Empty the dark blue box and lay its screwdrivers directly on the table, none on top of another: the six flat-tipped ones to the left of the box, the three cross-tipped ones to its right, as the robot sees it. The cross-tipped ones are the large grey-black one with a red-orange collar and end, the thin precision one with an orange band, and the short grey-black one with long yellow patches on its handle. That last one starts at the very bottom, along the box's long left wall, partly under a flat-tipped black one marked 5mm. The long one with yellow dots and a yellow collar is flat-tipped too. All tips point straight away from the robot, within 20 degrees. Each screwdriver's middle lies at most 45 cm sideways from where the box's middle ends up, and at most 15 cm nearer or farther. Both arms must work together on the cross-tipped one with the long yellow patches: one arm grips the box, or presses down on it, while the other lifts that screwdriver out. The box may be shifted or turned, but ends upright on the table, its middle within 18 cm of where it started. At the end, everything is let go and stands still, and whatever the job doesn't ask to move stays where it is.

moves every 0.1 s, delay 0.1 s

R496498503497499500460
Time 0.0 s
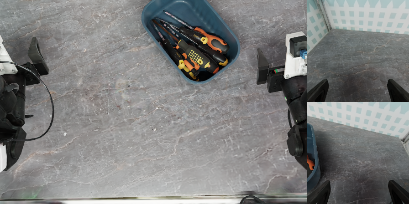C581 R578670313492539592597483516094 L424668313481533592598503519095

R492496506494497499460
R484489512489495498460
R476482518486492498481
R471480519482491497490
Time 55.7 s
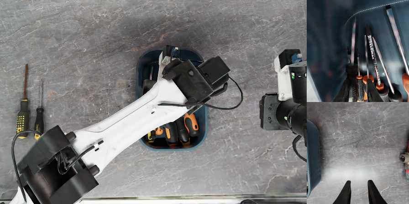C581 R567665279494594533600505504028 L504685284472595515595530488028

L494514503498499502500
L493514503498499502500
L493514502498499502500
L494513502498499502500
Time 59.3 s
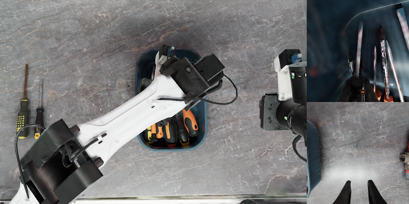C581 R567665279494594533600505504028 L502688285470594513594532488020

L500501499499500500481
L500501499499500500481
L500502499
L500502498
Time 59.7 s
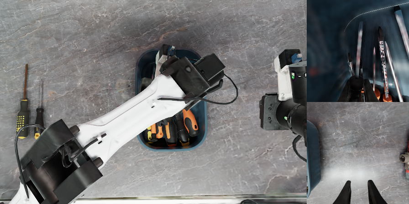C581 R567665279494594533600505504028 L502688285470595513594531488020

L500502498
L499502498
L499502498
L499502498
L500502498
L499502498
L499502499
L499502499
L500502499
L500502499
hold
L499502500
L502494498502500499490
L505486497503500497490
L509472495506500493490
L512459494508499490490
R493500499499500501500 L516446494511499487490
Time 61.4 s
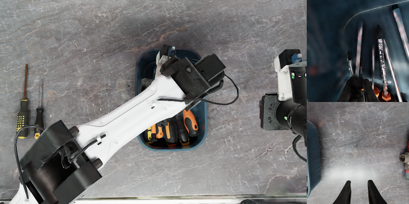C581 R567665279494594533600505504028 L503687284472595514595530488020

R485501497 L516442497512499485490
R483501497498500501500 L512452498510499488490
R473502495496500502500 L499461499511498489490
R466502495495502502500 L489466499512498489490
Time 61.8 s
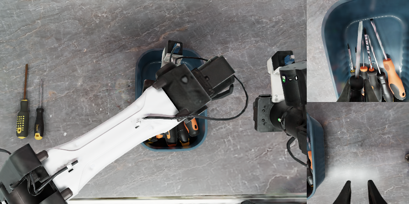C581 R562665277492594532600506506028 L507672283484596523598519490020

R461501494495502502500 L482467499513498488490
R460501494495503502500 L475471503515498488490
R462501494495504502500 L471480507516497488490
R461501494495504502500 L464489508515497490490
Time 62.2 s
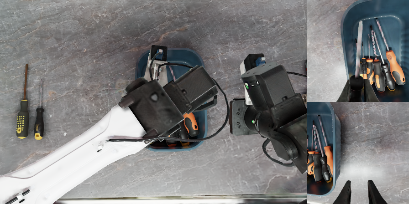C581 R549666275488596527599510509028 L500665279492595529599511492020

R473501496496505501500 L475492512513498493490
R472501495496505501500 L476491513514499493490
R468501495496504501500 L475491512515499492490
R459502493495502501500 L464492509515499492490
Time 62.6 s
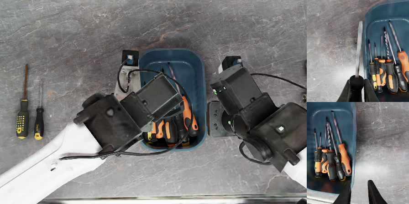C581 R538666273486596523599513507028 L489666278496594535600507494020

R470502495496502501500 L473489511513498493490
R471502495496503501500 L476488513514499493490
R467502494495503502500 L474491512514499493490
R457502492495502502500 L463495508514499494490
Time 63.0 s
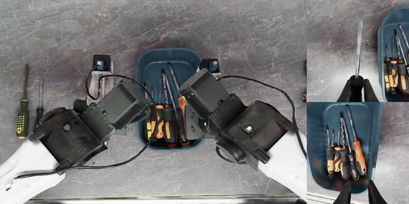C581 R525666271484597519599515507028 L477666277500591542600501497020

R467503493495501502500 L472492508513499494490
R469505492495502501500 L475490509514500493490
R467506493494502501500 L473492510514501493490
R459507492494501501500 L464494507514500493490
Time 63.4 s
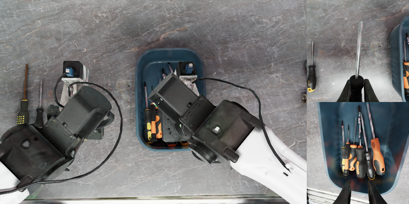C581 R515667269482597515598517507028 L467665277502588548600498499020

R469513492493501499500 L463495506513500493490
R484517494493502497500 L466496507513502492490
R494519496494502495500 L467499507511502493490
R497514497496501496500 L476512506504503496490
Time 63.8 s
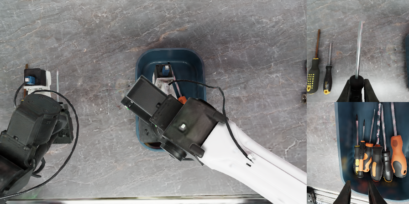C581 R506671268482598510598518506028 L451667276504584554600493504020

R498508497497501497500 L486523507497505499490
R499503497 L495526507495506500490
R499502498 L500529507493505501490
R499503497 L503527506493504501490
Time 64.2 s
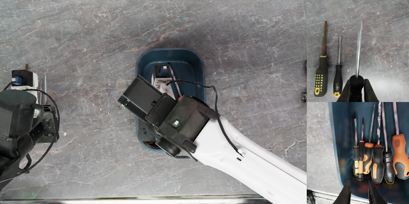C581 R506673268483598509599516504028 L444675275503588547600494504020

R499503497 L505523509494503501490
R500503497 L503513510
R501503498 L503508512500501500490
R501501499 L503504514501500499490
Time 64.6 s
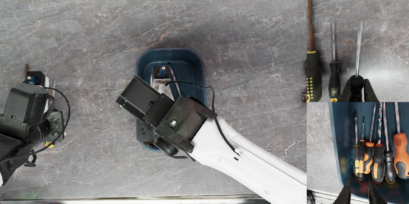C581 R505673267484598508599515504028 L444684273501594533600498502020

L504506514500500500490
L503505513501500500490
L503503513502500499490
L503502513503500499490
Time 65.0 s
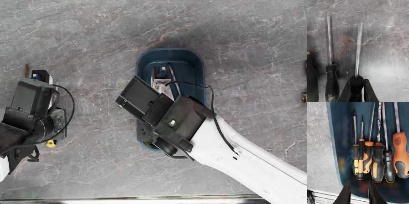C581 R506673267485599507599515504028 L444688273499596527600500502020

L503502513503500499490
L503503513502500499490
L503502513
L503499513504500499490
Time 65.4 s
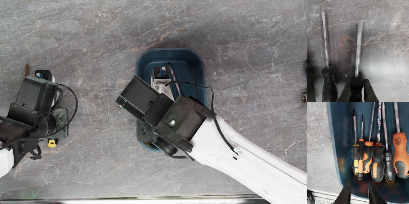C581 R506673267485599507599515504028 L444691273498597523600501502020

L503496512505500499490
L502495512505500499490
L502495512505500499490
L502496511505500499490
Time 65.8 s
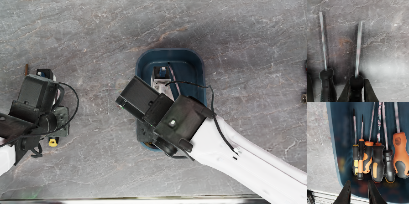C581 R506673267485599507599515504028 L445691273498597523600501502020

L502497509504500499490
L501497507503500499490
L500498505
L500499503
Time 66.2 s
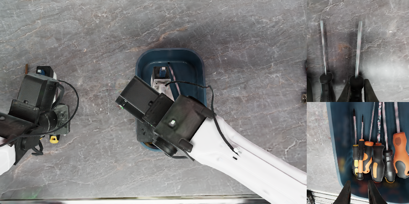C581 R506673267485599507599515504028 L445691275499597526600500502020

hold
hold
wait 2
R500506499498499499493 L500500499500500500514
R499511497496499498493 L500500499500500500512
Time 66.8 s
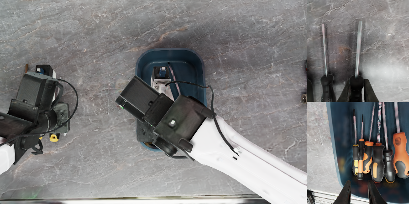C581 R506673267485599507599515504027 L445690276500596527600500502020

R499519496493499496500 L500500499500500500510
R500523495491499494500
R500521495492499494500 L500492499503500499500
R502517496494499495500 L500484499505500498500
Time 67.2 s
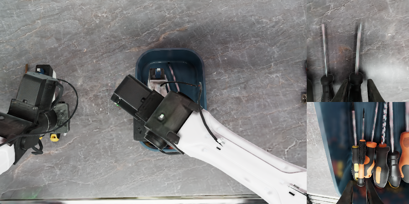C581 R504679267489599501599511503022 L445690276500596527600500502031

R503512496496500496500 L500469500510500497500
R503510497497500497500 L499460498513500496500
R502508498497500498500 L499463496511500497500
R502508497497500498500 L503465492507500497500
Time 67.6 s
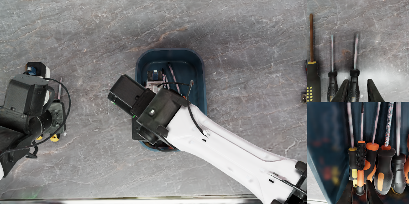C581 R504684266493600497600507503022 L446680278504592540600495501031

R502508498497500498500 L508469490503500497500
R502508498498500497500 L510469491502500497500
R502506498498500498500 L509475492501500497500
R503504498 L511487490496499498500
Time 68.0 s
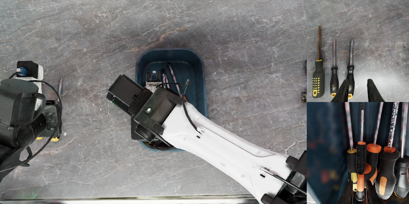C581 R504686266494600496600506503022 L448669278508588546600492500031

R504504498 L513496487491499499500
R504504498 L516499487490499499500
R504504498 L513500489490499499500
R504504498 L510500489491498499500
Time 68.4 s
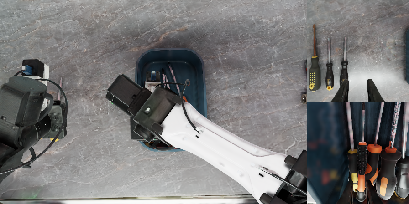C581 R504686266494600496600506503022 L452666276509591541600490499031

R504504498 L507501491493498499500
R504503498 L508501491493499499500
R504503498 L508501491493499499500
R504503498 L510500491493500499500
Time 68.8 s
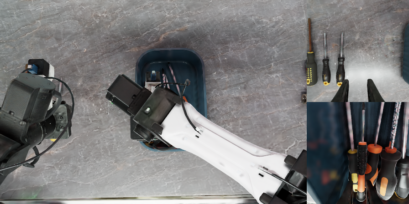C581 R504686266494600495600506503022 L455666274509593536600490500031

R504503498 L510500492494500499500
R503503497 L507501492495500499500
R503503497 L503501494496499499500
R503503498 L501501494497499499500
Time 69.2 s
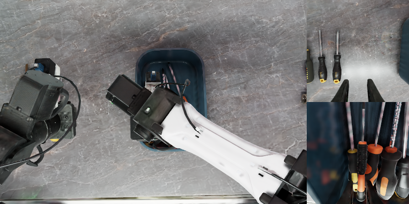C581 R504686265494600495600506503022 L457666273510594532599490500031

R503503499 L501501496
R503503499 L502501496
R503503500 L501501496
R503502500 L501500497
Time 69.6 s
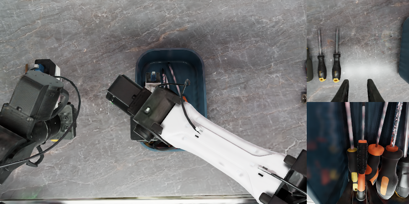C581 R504686265494600494600506503021 L457666273510594531599489500031

R503502500 L501500498
R503502500
R503502500
R503502500
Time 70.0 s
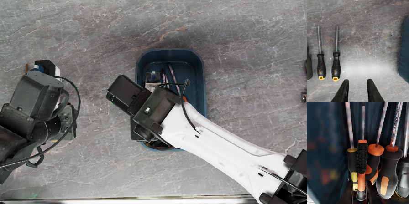C581 R504686265494600494600506503021 L457666272510595530599489501031

R503502500
R503502500
R503502500500499498479
R503502500500499498479
R500502500500499500490
R500501500500500500490
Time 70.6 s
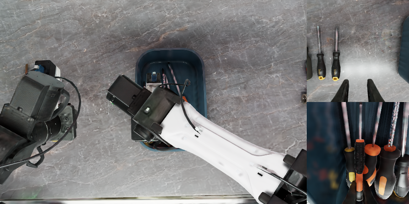C581 R505686265495600494600505503011 L457666272510595530599489501031

R500501500500500500490
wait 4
R500493504502500502490
R500484507504500504490
R500470510507499508490
R501455514509500512491
R500455514509500512491
R498443515513500515491 L507500501500499500483
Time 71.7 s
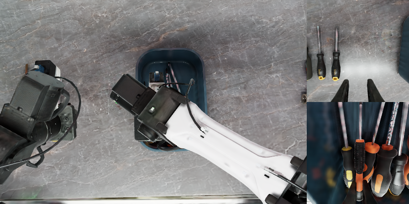C581 R507684266494600495600506503011 L457666272510595530599489501031

R496438512515499517491 L514501502499498500483
R497438511515499517491 L516501503499498500490
R509444512518500515491 L523501505499495499500
R522455511520500512491 L529501507499493499500
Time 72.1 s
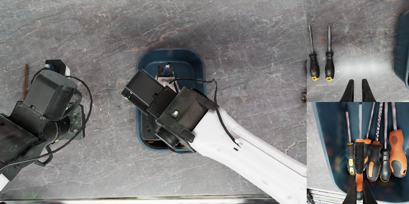C581 R509673267485599502599515504011 L463666272511595528599488500014

R532463511521501509491 L536500508499492499500
R532467514522501508491 L537501510499491498500
R529469517524501508491 L537501510499489498500
R531473517524501507491 L537501510499489498500
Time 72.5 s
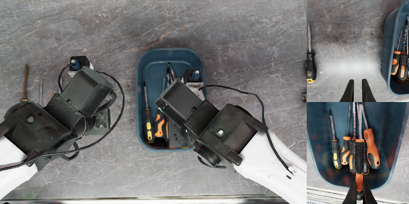C581 R523669265486598512599514504010 L475666274512596525599487503014

R519474517521500507491 L525501508500491499500
R519473518522500507491 L525501507500491500500
R521474519523500507491 L527502507499491500500
R530476517524501506491 L536503508499491500500
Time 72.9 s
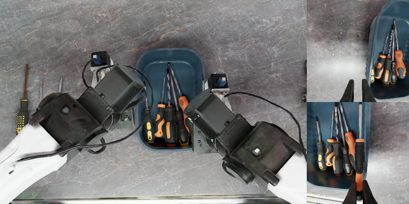C581 R534669265488596523599512505010 L487666276513596525598484509014

R520473518522500507491 L524504505498492501500
R520473519522500507491 L522504504498492501500
R523475519523500506491 L523504505497491501500
R532476517524500505491 L532504507497491501500
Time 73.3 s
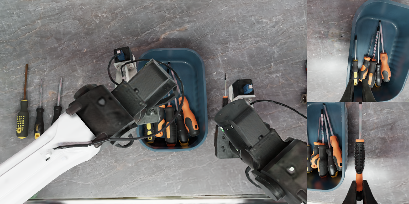C581 R546670265489593534599510504010 L499667278514596524597482515014

R521474517522499505491 L524506503498493502500
R520473518523499504491 L521508501497493503500
R523475518523499503491 L519509501496493503500
R532477516524499503491 L526510505496492503500
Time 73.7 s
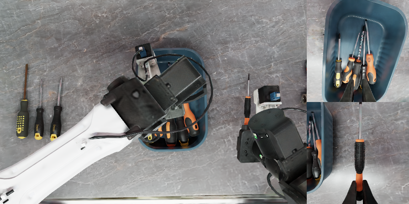C581 R557670265491590543600509503010 L510667280515596522596481520014

R523474517522499503491 L518511503497494503500
R516484517515496502491 L506516499496495505500
R512495517509494501491 L496520497495496507500
R514502515505496501491 L495520499496497507500
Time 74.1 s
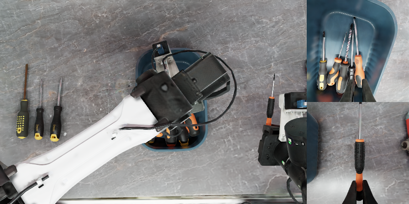C581 R569671266495586551600506500010 L518669282514597521595481524014

R505507515500495501491 L495516499497498506500
R495508518496494501491 L494511498498498505500
R491512519493494501491 L494506498499498503500
R491508521495496502491 L495504499499499503500
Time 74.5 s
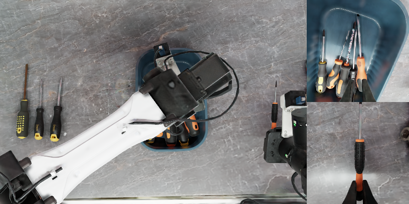C581 R574682263500594534600500500010 L518673282511598518595485526014

R490498526501497503491 L495505499499499503500
R490491532506498504491 L495505499499499503500
R490490532507499504491 L495505499499499503500
R491491529507499504491 L496504499
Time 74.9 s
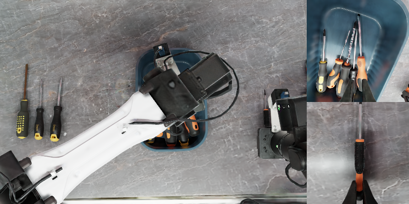C581 R574690261502599515600497502010 L518673281510598518595486526014

R491490528507499504491 L497503500
R491489528508499504491 L498501501
R492491526507499504491
R492494523506499504491
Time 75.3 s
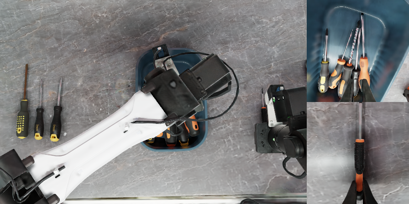C581 R574692263503599510600496502010 L517674281508598517596488527014

R493497521505500503491
R493497519505500504491
R493497518507500504491
R493497518508500504491
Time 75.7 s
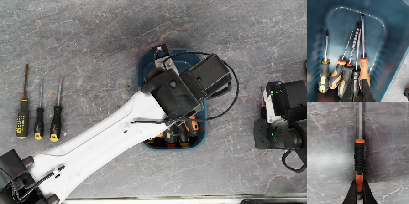C581 R574692264504600507600496503010 L517674281508598517596488527014

R493497518508500504491
R493497518508500504491
R493497518509500504491
R493497518509500504491
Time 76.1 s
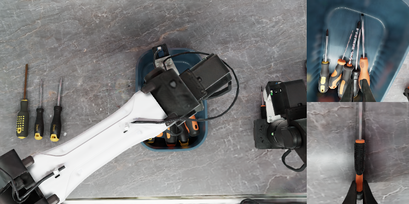C581 R574692264504600506600496503010 L517674281508598517596488527014

R493497518509500504491
R493497518509500504491
R493497518509500504491
R493497518509500504491
R493497518509500504491
R493497518509500504491
R493497518509500504491
R496498509504500502491 L505502506501498501500
R499500500500500500491 L509504512501497502500
R499500500500500500515 L513508517502495503500
R499500501501500501515 L511512518501494505500
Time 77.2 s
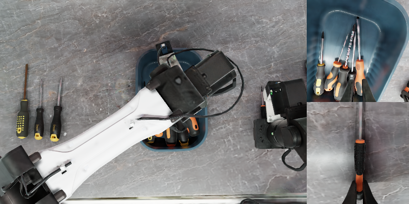C581 R574692264504600505600496503012 L521675285507598519595487528014

R499499502502500501512 L504523513499495507500
R497496506504500502500 L497532509497497509500
R496491506507500503500 L492535503495498509500
R496485506510500503500 L492532502495499508500
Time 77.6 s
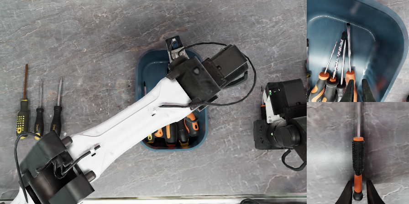C581 R574693263506600504600494503024 L524682288502598519595492531014

R496473506516500504500 L493518503497499505500
R496461509521500506500 L494506503499499503500
R495450515527500507500 L495500502
R495450516527500507500 L496499501
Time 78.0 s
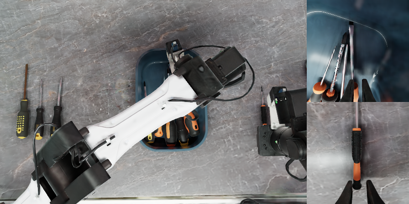C581 R575688261504599513600496502024 L523688289497599516595498531014

R495459512522500506500 L495500500
R495466510519499505500 L495500500
R495469510517499505500 L496501500
R495470511517499505500 L496501500
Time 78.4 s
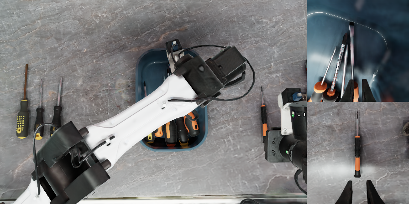C581 R575678262501596528600499502024 L522688289497599516595498532014

R495470513517499505500 L497501501
R495472513516499504500 L498501501
R495475513514499504500
R495475514514499504500
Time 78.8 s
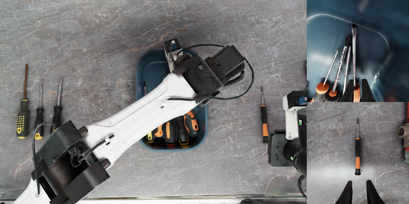C581 R575675262499594535600500502024 L522688289496599516595499532014

R495473514515500504500
R495471515516499505500
R495470515517499505500
R495473515515499504500
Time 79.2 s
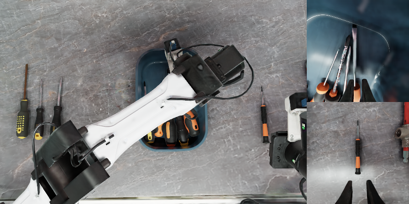C581 R575673261499593537600501502024 L522688289496599516595499532014

R494475515513499504500
R494477515512499504500
R494477515512499504500
R494477516513499504500
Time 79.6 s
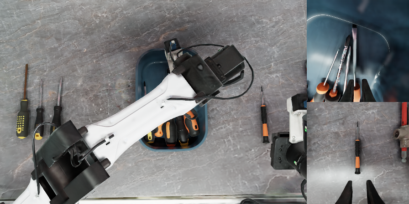C581 R575672261499592539600501502024 L522688289496599516595499532014

R494477516513499504500
R494478515512499504500
R495482513510500503500
R496490509506500502500
R498496505
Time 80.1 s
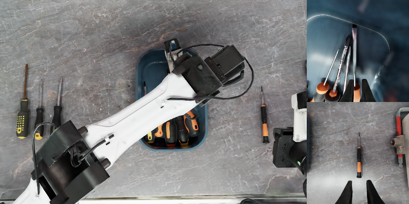C581 R574667264497588547600503502024 L522688289496599516595499532014

R499499502
hold
hold
hold
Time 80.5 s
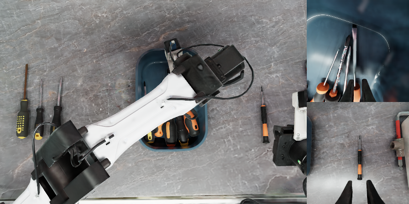C581 R574667265496587549600503502024 L522688289496599516595499532014

hold
L499501499
L498501499
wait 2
L502499502
L502502502500500499500
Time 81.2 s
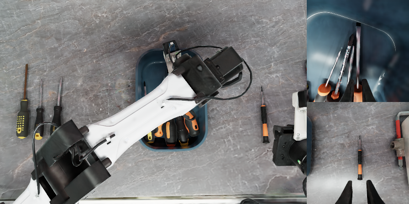C581 R574667265496587549600504502024 L521689288495599515595500532014

L502503502
L501505503
L501508503499500500500
L501507503
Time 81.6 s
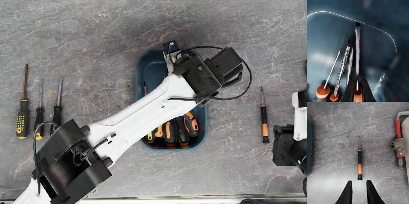C581 R574667265496587549600504502024 L521690289494599514595501532014

L501505503
L501502503
L501500502
L501500502
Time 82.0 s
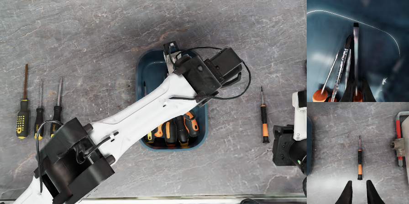C581 R574667265496587549600504502024 L521692289494599514595501532014

L501500502
L501500502
L501500502
hold
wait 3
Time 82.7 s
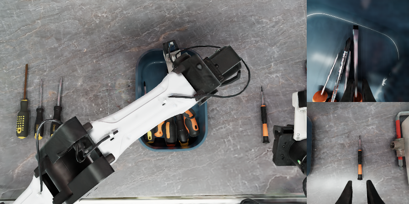C581 R574667265496587549600504502024 L521692289494599514595501532014

hold
L501500499500500500486
L501500499500500500486
hold
hold
